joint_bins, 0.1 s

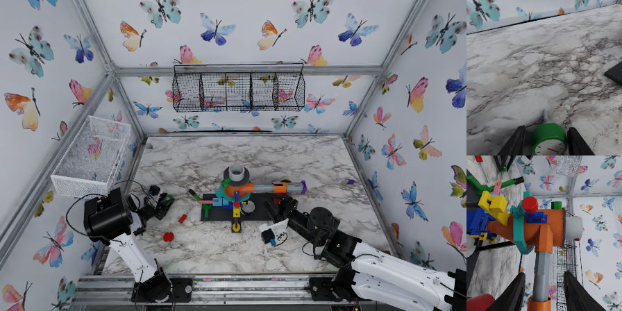R joints 52 50 24 19 5 -87, 219 -53 238, 69 72 -13, 12 6 99, 46. L joints 31 111 28 41 59 38, 346 347 22, 76 -54 -35, -58 -82 0, 45. Camera -114 60 881, 63 0 -77, -1 -100 0

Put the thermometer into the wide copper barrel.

128 128 128 128 128 128 128 128 128 128 128 128 128 125
